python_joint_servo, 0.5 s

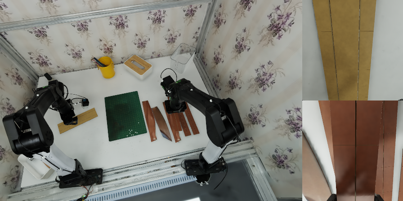R joints 23 100 70 -61 3 22, 283 -188 82, 3 -6 -100, 4 -100 6, 35. L joints 12 105 73 -59 0 78, 315 373 66, -1 0 -100, -91 -41 1, 87. Camera -96 -36 877, 50 -3 -86, -9 -100 -1
right.servo_j([0.404, 1.748, 1.225, -1.062, 0.055, 0.377])
right.gripper.move(0.035)
left.servo_j([0.214, 1.827, 1.272, -1.028, -0.004, 1.368])
left.gripper.move(0.087)

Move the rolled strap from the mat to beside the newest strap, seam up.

right.servo_j([0.006, 1.586, 1.033, -0.902, 0.006, -0.123])
right.gripper.move(0.031)
left.gripper.move(0.088)
